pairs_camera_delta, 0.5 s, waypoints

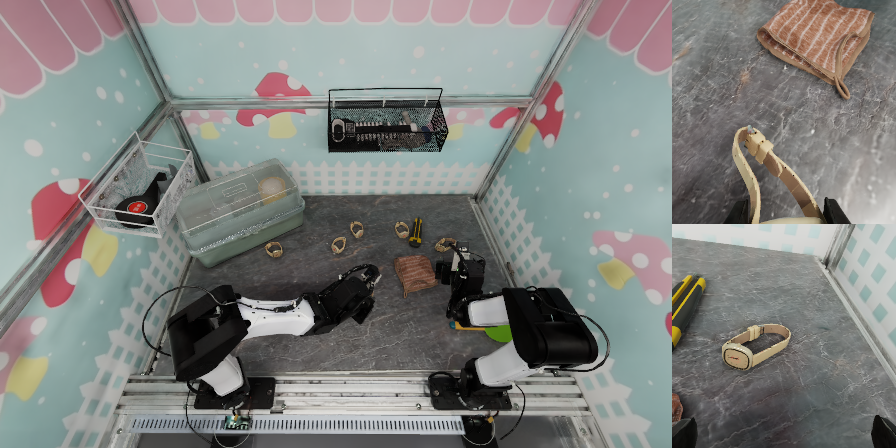R 397 122 907, 28 -44 85, 95 3 -30, 90. L 89 212 821, 53 -2 85, 72 55 -43, 37. Camera 861, 0 -64 -77

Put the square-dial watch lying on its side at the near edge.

L: position x=+79 y=+104 z=-31 rotation rx=+0.0 ry=+17.5 rz=+20.4 grip=-10
